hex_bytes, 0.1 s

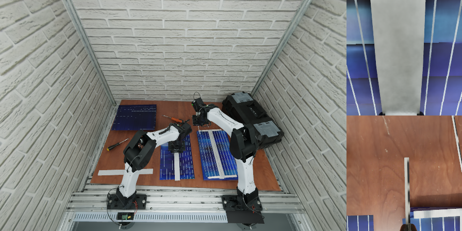R 177 777 579, 1 93 36, 100 -2 3, 2. L 24 845 396, 0 100 -1, 100 0 2, 28. Camera 878, 0 77 64, 100 0 0

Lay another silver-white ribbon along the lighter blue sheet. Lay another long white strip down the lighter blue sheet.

805802802800800800FFF8007FE808800800800BAA
